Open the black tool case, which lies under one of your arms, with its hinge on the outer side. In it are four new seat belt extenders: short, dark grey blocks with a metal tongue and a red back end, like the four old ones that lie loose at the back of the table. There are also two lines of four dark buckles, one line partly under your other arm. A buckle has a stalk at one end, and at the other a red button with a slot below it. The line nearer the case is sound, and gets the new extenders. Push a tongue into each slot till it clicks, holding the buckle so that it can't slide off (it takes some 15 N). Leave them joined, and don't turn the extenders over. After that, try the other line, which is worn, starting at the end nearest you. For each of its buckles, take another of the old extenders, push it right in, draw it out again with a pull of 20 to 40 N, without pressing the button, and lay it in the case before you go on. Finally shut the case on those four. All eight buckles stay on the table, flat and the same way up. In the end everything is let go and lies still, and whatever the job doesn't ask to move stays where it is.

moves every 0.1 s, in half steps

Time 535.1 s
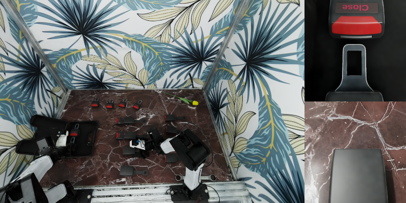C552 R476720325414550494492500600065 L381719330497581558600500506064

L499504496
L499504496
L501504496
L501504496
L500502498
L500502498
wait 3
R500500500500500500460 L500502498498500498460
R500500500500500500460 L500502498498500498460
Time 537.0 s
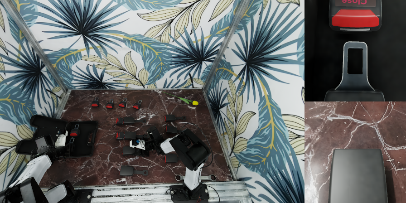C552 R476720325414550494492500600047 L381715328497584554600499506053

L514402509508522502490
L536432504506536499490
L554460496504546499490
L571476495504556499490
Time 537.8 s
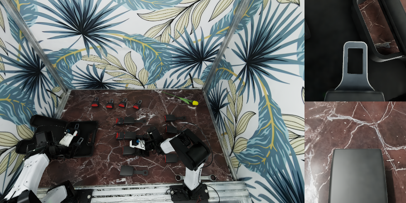C552 R476720325414550494492500600047 L396708325520586547594497465053

L584466509516562500490
L585466507516562500490
L585466507517562498490
L583468506515560497490
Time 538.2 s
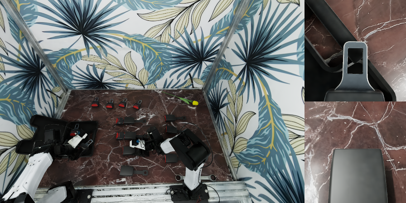C552 R476720325414550494492500600047 L408707323532586540580498440053

L583470504513560497490
L585472503512560494490
L585474503512558494490
L586474501512558492490
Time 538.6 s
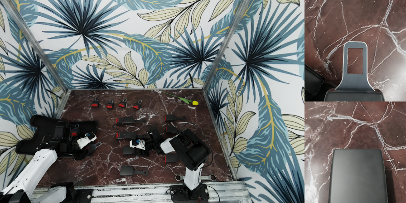C552 R476720325414550494492500600047 L419707322542586529560498420053

L586474501512558492490
L582478502510558492490
L578480501510558492490
L575502503510558492490
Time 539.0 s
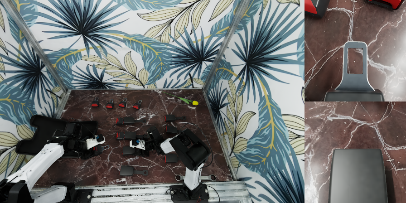C552 R476720325414550494492500600047 L430707321548586516535497406053

L571518502510554490490
L558518505510542490490
L548516513513530489490
L542514514513522489490
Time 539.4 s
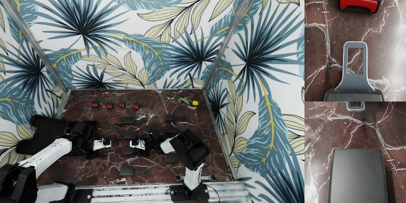C552 R476720325414550494492500600047 L436713320550586506517497402053

L541518511511518488490
L538518506509516488490
L532506505507512487490
L531500507507510487490
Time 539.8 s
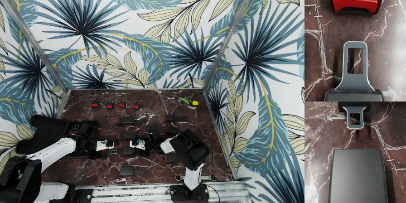C552 R476720325414550494492500600047 L438717321551586505513498401053

L534498506507508487490
L534502504505508489490
L534502502505506489490
L533502501502504490490
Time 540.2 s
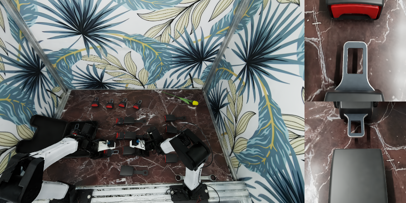C552 R476720325414550494492500600047 L441719321551586505510500401053

L533502501502504490490
L526498502502504490490
L520496502502502490490
L518492502502502490490
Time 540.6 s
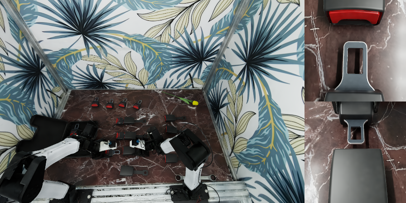C552 R476720325414550494492500600047 L442720321552585505510500401053

L518492500502502490490
L516492500502504492490
L517492498502504492490
L517492498502504492490
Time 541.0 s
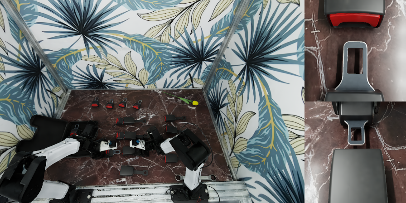C552 R476720325414550494492500600047 L443720322553585505510500400053

L513492499502502492490
L508494500
L504496501
hold
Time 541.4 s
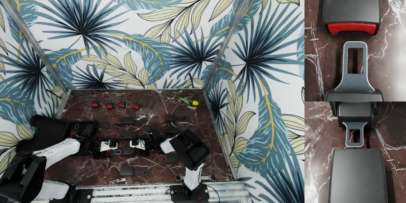C552 R476720325414550494492500600047 L444719321555583505509500400053

hold
hold
hold
L501506504501496504490
L504514509501494506490
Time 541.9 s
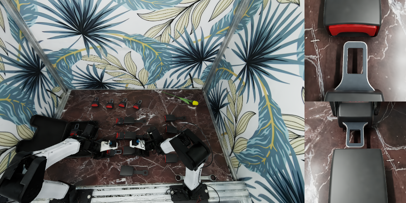C552 R476720325414550494492500600047 L445719321556583505509500400053

L510518508501494506490
L512520509498494508490
L515518505498494508490
L521510507499496504490
